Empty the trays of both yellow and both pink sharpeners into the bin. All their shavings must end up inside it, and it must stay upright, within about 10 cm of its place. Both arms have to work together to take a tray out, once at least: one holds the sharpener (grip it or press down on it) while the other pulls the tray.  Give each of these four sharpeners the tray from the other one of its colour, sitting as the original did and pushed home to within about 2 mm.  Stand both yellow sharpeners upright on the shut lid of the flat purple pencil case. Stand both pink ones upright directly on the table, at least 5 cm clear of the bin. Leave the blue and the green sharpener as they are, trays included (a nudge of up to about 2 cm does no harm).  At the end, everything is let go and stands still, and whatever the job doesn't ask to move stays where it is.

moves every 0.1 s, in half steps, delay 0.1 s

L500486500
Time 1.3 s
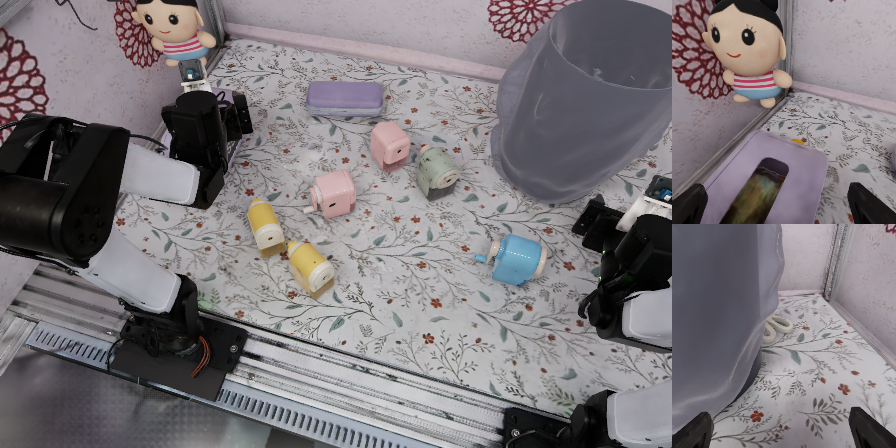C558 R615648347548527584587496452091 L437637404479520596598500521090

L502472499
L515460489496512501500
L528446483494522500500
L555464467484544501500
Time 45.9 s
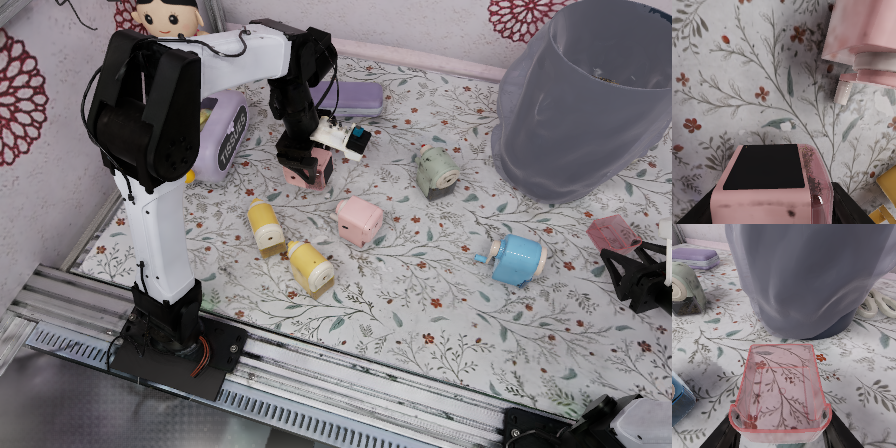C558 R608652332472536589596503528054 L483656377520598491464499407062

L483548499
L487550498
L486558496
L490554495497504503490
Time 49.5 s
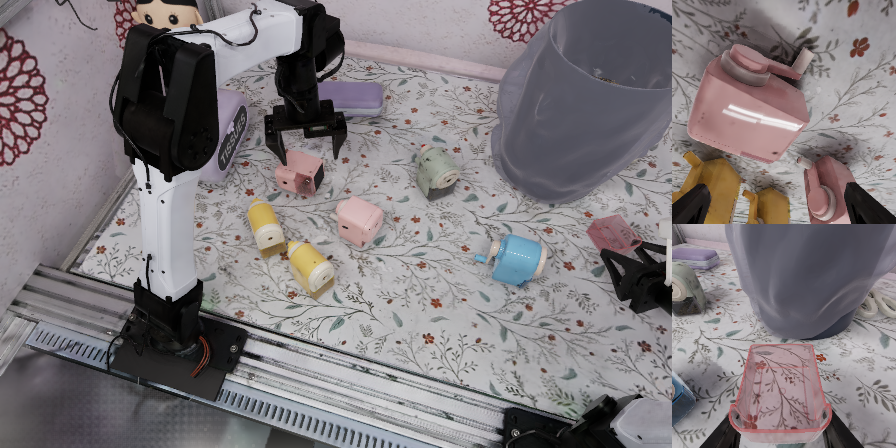C558 R608652332472536589596503528054 L483649379507598482598497520086

L498492499479360492500
L501484502483372493500
L507472508491386490500
L507466515497412490500
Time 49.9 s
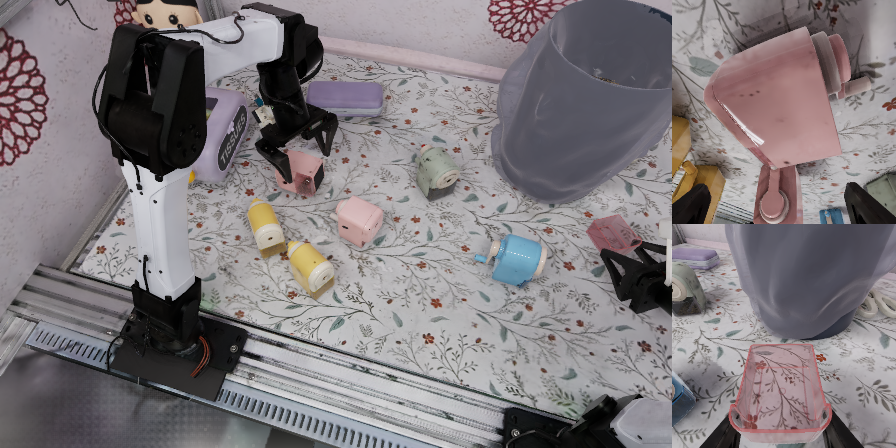C558 R608652332472536589596503528054 L482652378520595477568503573086

L504472513498432494500
L500476515501456496500
L497478511504472499500
L494478506504482499500
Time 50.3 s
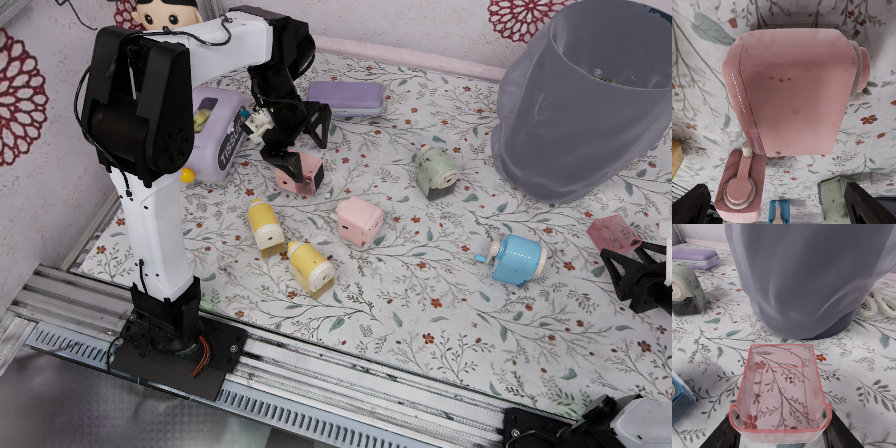C558 R608652332472536589596503528054 L483651380529594482544504590086

L491476505504486501500
L491476505504490501500
L490476503504492501500
L490480503504494501500
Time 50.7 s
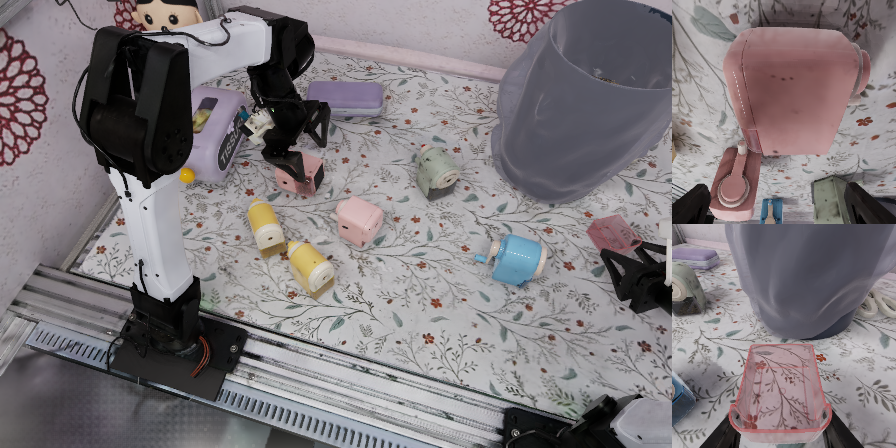C558 R608652332472536589596503528054 L483651380530594483540503592086

L492488502
L494496500
L495502497
L496504499
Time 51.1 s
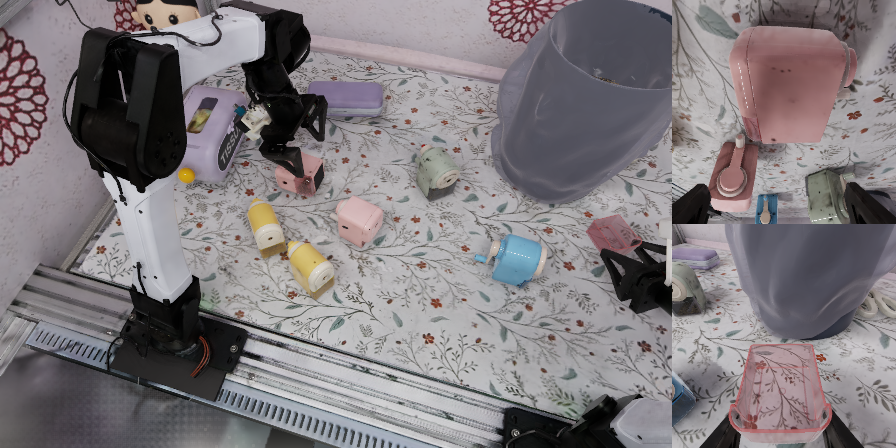C558 R608652332472536589596503528054 L483648381531594486538501593086

L498504499
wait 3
L499514502
L497528505499502498500
L497550509498504494500
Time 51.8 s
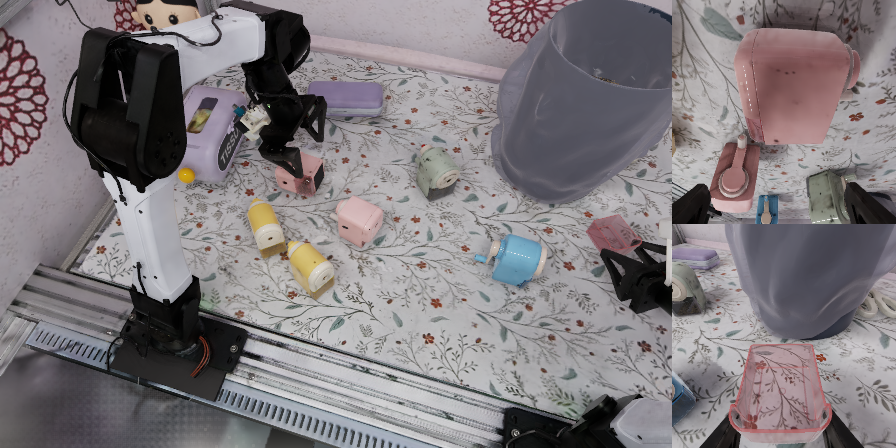C558 R608652332472536589596503528054 L482648381531594486538502593086

L496570514498508492500
L499572517498508494500
L506568513500508494500
L511554509502508493500
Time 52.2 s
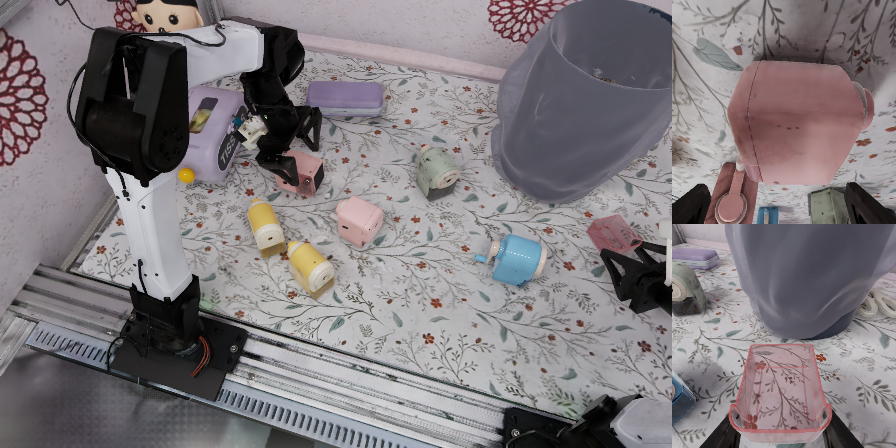C558 R608652332472536589596503528054 L480656381530594484538504592086

L512546507502506493500
L513534509502506493500
L512528505500504494500
L509520503498504494495
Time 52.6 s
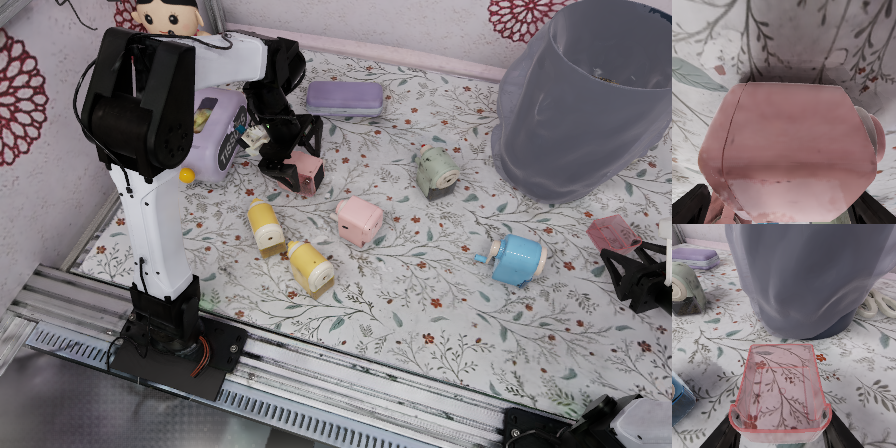C558 R608652332472536589596503528054 L480661382531594485539502592086

L508518500498504494495
L508518498496504495489
L508518498496504495492
L506514498497504497460
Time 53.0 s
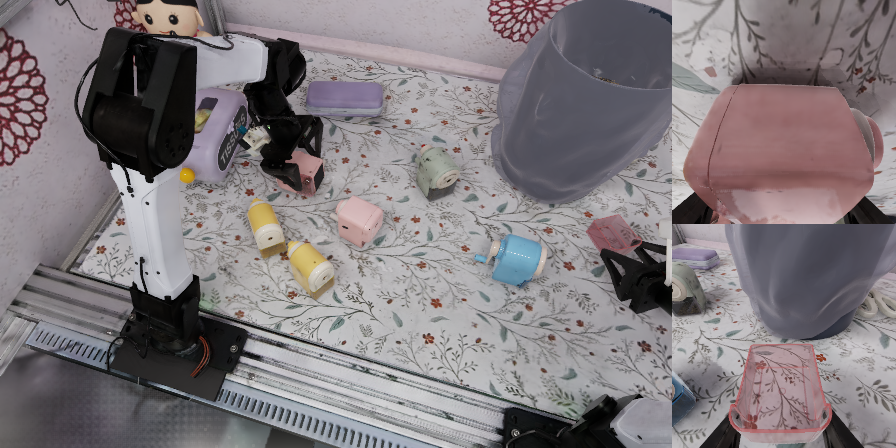C558 R608652332472536589596503528054 L481662383532594485540502592077

L504508499499502498460
L502504499499502498468
L502504499500500500468
L502490499500500500468
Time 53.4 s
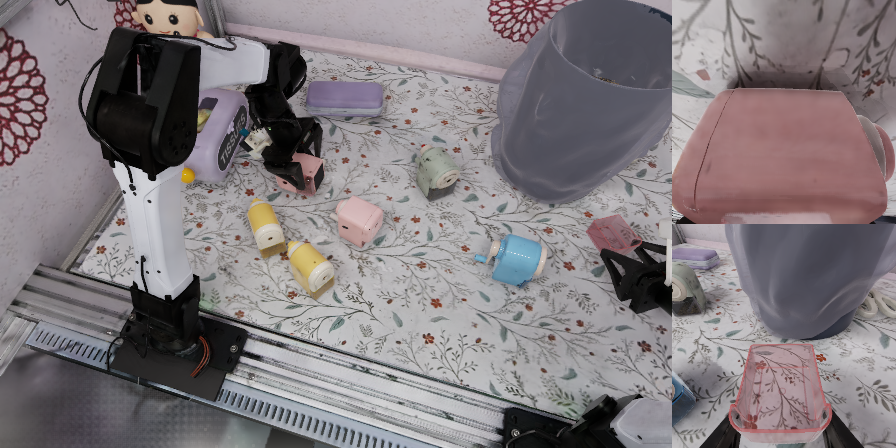C558 R608652332472536589596503528054 L481663382532593483540502591062

L502478499
L502448499
L502418501
L505398503505508503490
L506394505511518507490
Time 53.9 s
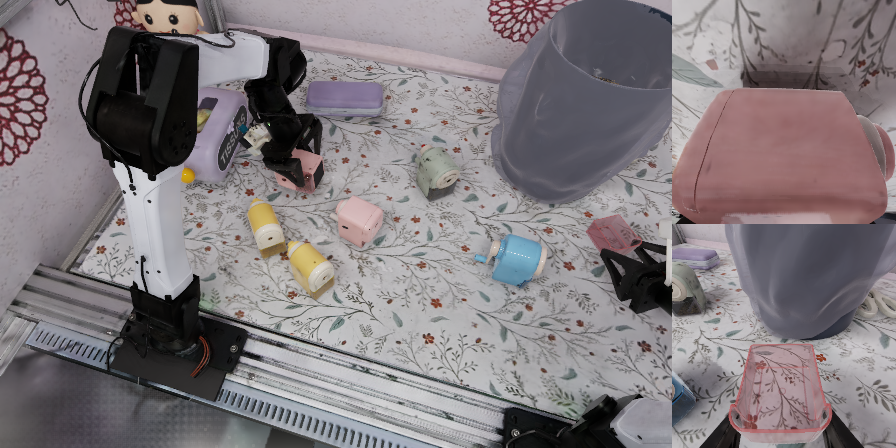C558 R608652332472536589596503528054 L481659383532593483541503591062

L506416500520538519490
L506440498528554531490
L506460500533568540490
L502472508537574545490
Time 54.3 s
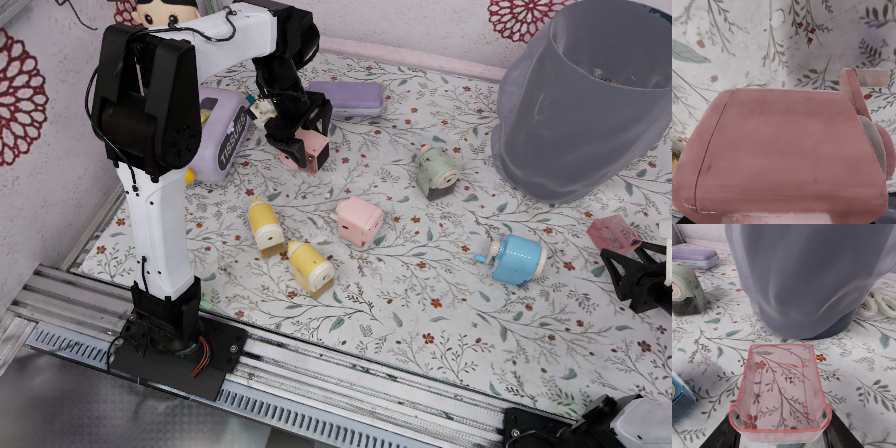C558 R608652332472536589596503528054 L485649384524596487557497582062

L497480518543576545490
L494484523549578544490
L497482530557578537490
L500480535563578529490
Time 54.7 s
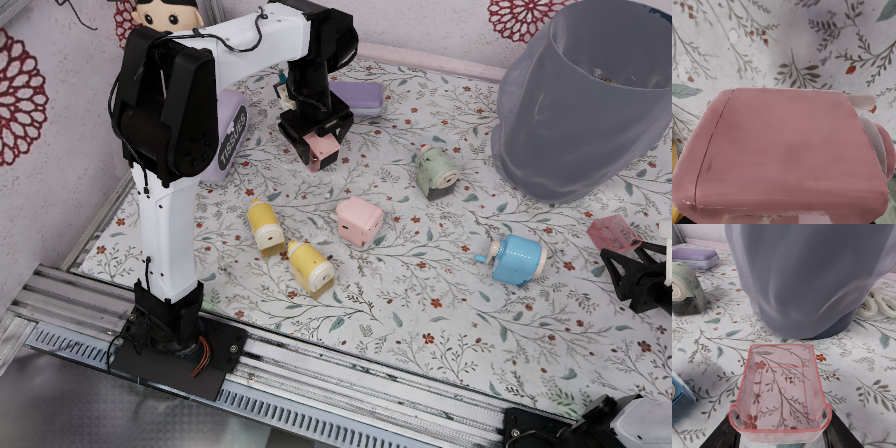C558 R608652332472536589596503528054 L489650383503600498584498554062

L505470543569578521490
L514452552577580512490
L523444562582580502490
L531444566582580496490
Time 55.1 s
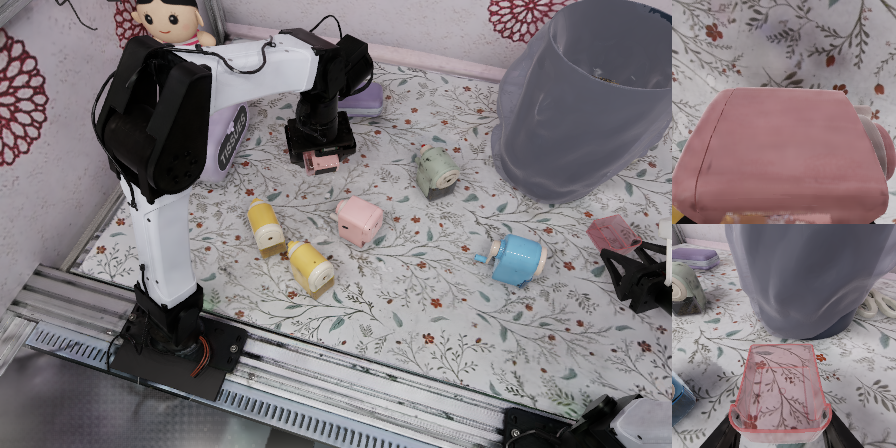C558 R608652332472536589596503528054 L488654381497598519599500515062

L538446568584580487490
L549444571583580479490
L555438571583580470490
L563430575583580462490
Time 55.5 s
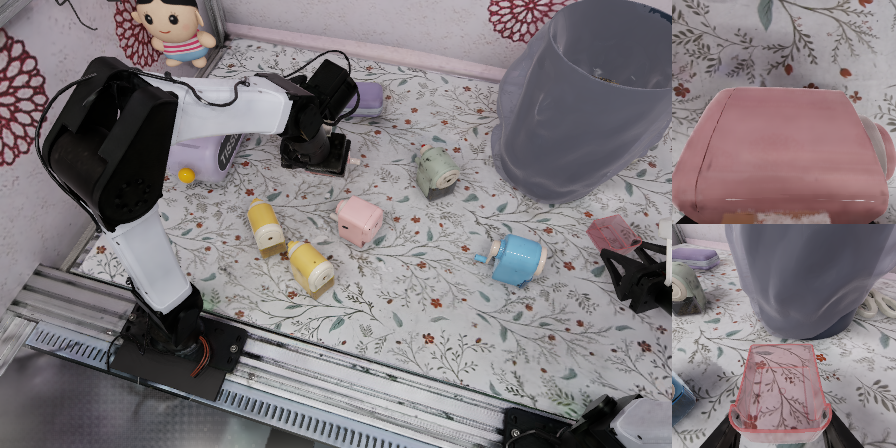C558 R608652332472536589596503528054 L488659381513590541596498474062

L567424574580582454490
L573418568577586449490
L578414564571590445490
L582414556566594442490
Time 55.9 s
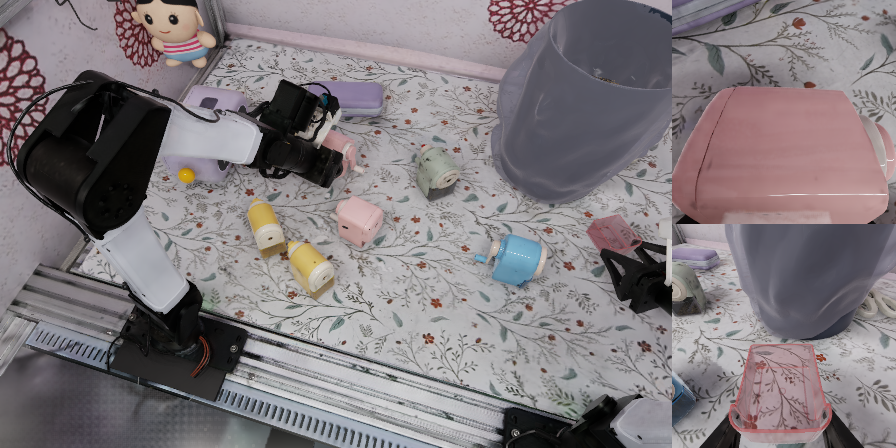C558 R608652332472536589596503528054 L490662385543576548580492440062

L579428547558596443490
L572438530552598444490
L565448522546584452490
L561450523547568456490
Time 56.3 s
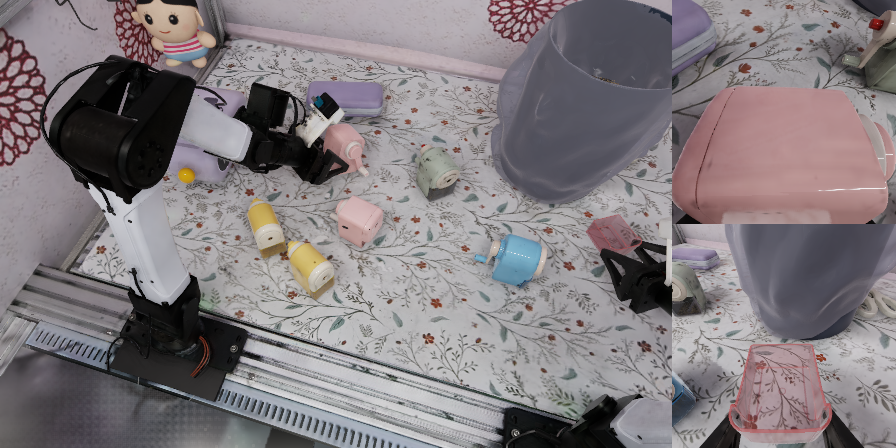C558 R608652332472536589596503528054 L494665390575558532548485414062

L550454518542546466490
L538464515534530475490
L526460517528516483490
L520458519523510487490
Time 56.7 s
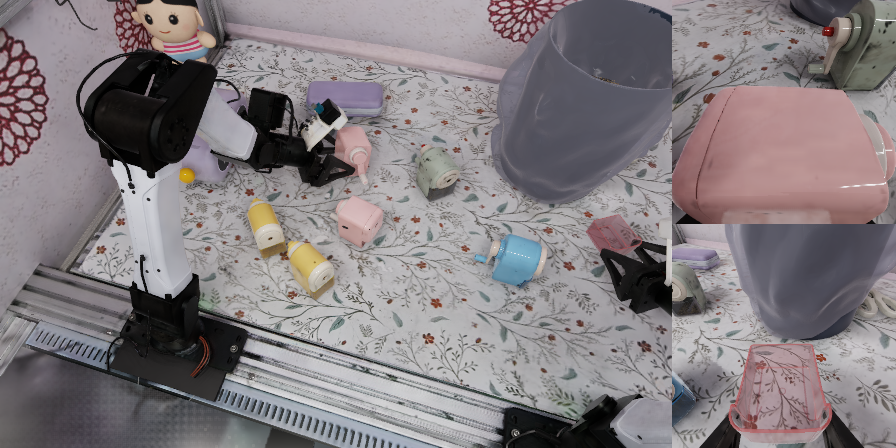C558 R608652332472536589596503528054 L498667390587545520528489405062

L519456519519506488490
L517456520519506488490
L517456520517506488490
L516458518518506490490
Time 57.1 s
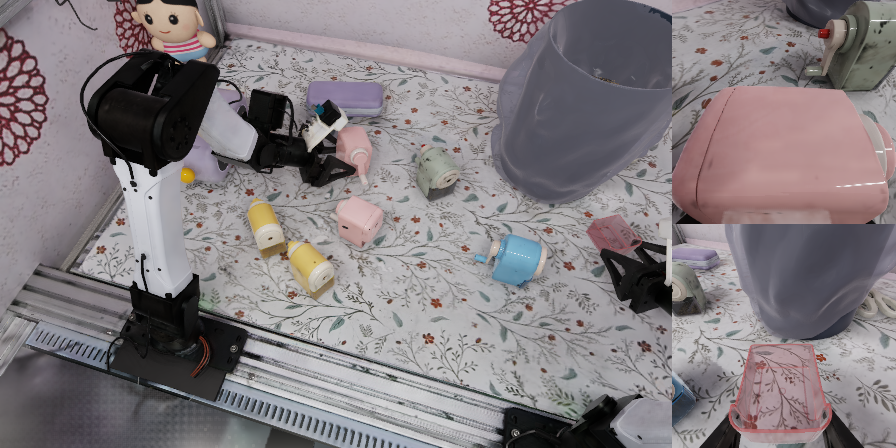C558 R608652332472536589596503528054 L499667390588543520526491404062

L514460519516504491490
L511468515513502494490
L507476510509502495490
L504486505
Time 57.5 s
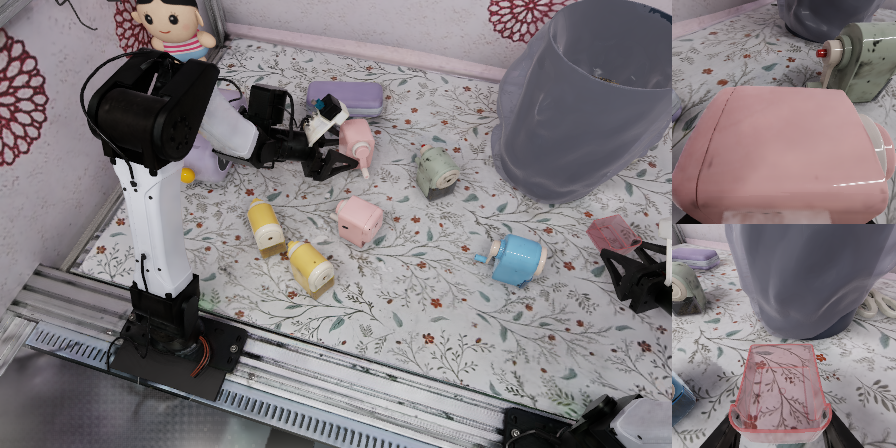C558 R608652332472536589596503528054 L500663392590539521524495403062

L501492502
L502494499
hold
hold
L498496501
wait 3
L500510500
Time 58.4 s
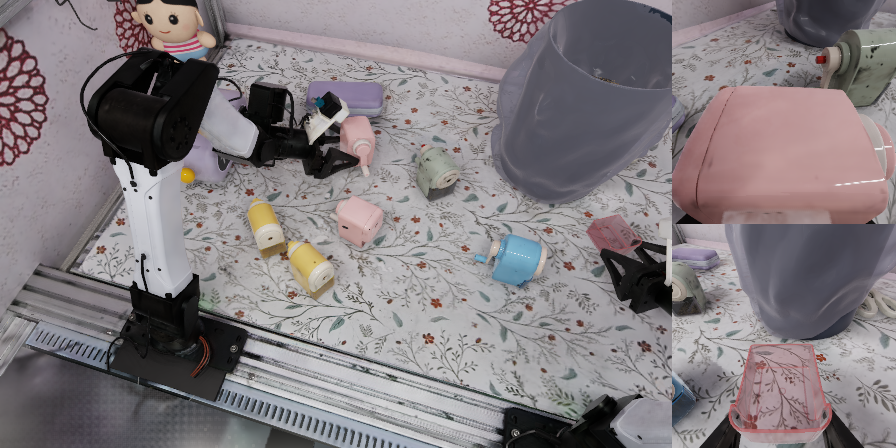C558 R608652332472536589596503528054 L501662393590538521524497403062

L498526501
L498538501
L498550499
L498560494494498502490
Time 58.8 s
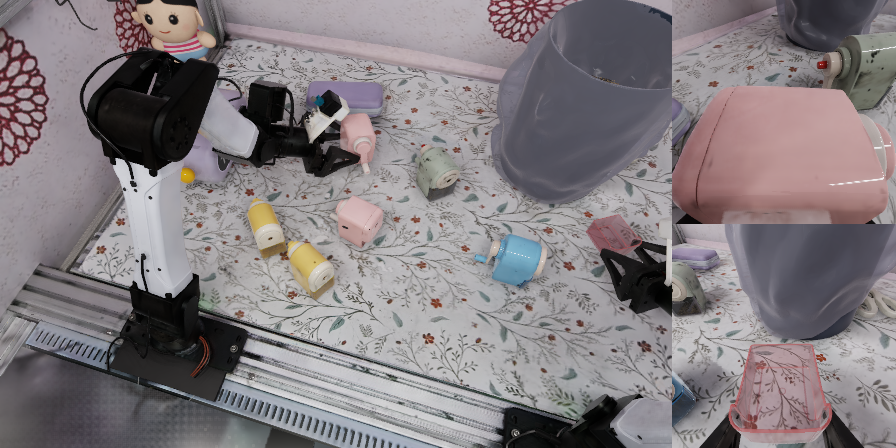C558 R608652332472536589596503528054 L501661393591536522524499403062

L498564492492498502490
L495552491492498502490
L495544491493498504490
L495538489491498505490
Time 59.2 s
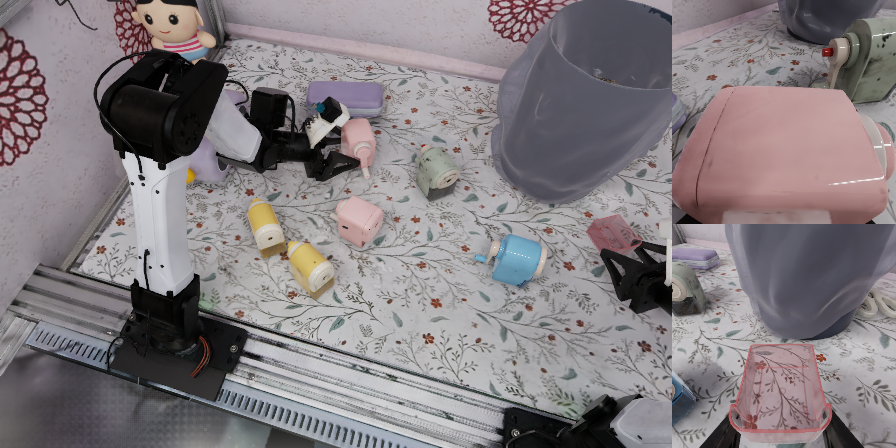C558 R608652332472536589596503528054 L501665394591536522524500403062

L494538487491498505490
L493538490491498505490
L493538490491498505490
L495536489491498505514
L495528491492498502512
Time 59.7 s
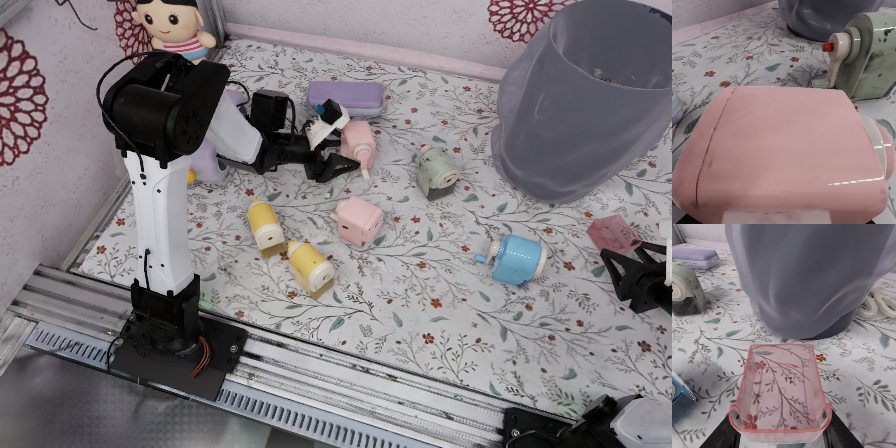C558 R608652332472536589596503528054 L501667393591537521524498403062

L497514497496498501511
L498512499
L486504494
L474496491
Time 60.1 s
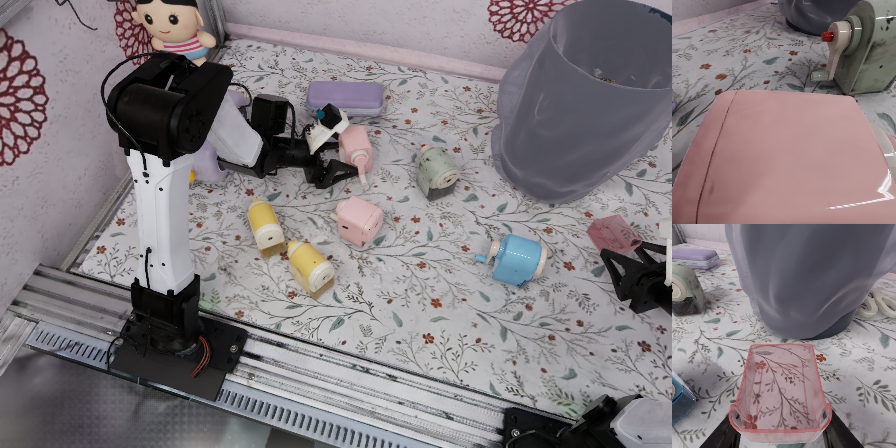C558 R608652332472536589596503528054 L501669393590537521524498403073

L456482486
L441464487
L441436487502502501500
L451422484502506501500
